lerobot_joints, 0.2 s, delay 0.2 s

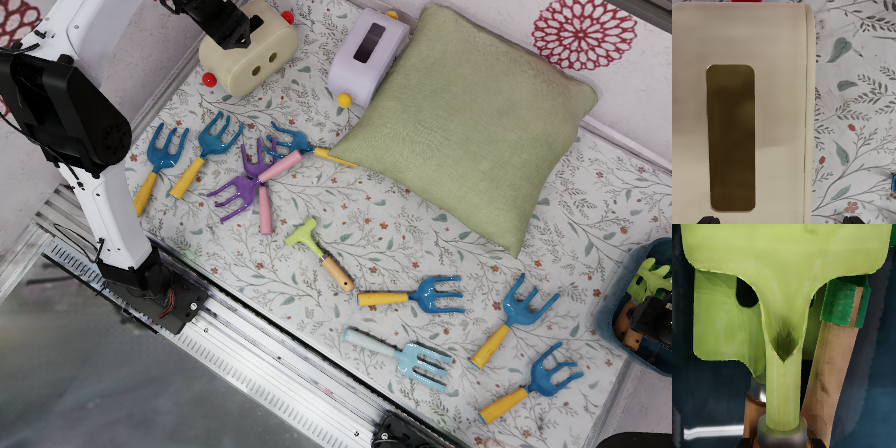R joints -27 131 102 -49 -1 -28, 441 -523 41, 22 -9 -97, 2 -99 10, 23. L joints 16 126 120 -69 10 29, 474 415 159, 31 -9 -95, -25 -97 1, 55. Camera 159 -10 756, 17 11 -98, 53 -85 0
{"right_j1.pos": -27.0, "right_j2.pos": 130.6, "right_j3.pos": 102.0, "right_j4.pos": -48.6, "right_j5.pos": -0.8, "right_j6.pos": -28.4, "right_grip.pos": 26, "left_j1.pos": 16.4, "left_j2.pos": 125.8, "left_j3.pos": 120.4, "left_j4.pos": -69.5, "left_j5.pos": 9.6, "left_j6.pos": 28.9, "left_grip.pos": 63}

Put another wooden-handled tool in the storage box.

{"right_j1.pos": -27.0, "right_j2.pos": 130.6, "right_j3.pos": 101.9, "right_j4.pos": -48.6, "right_j5.pos": -1.3, "right_j6.pos": -28.5, "right_grip.pos": 0, "left_j1.pos": 16.4, "left_j2.pos": 125.8, "left_j3.pos": 120.4, "left_j4.pos": -69.5, "left_j5.pos": 9.6, "left_j6.pos": 28.9, "left_grip.pos": 64}
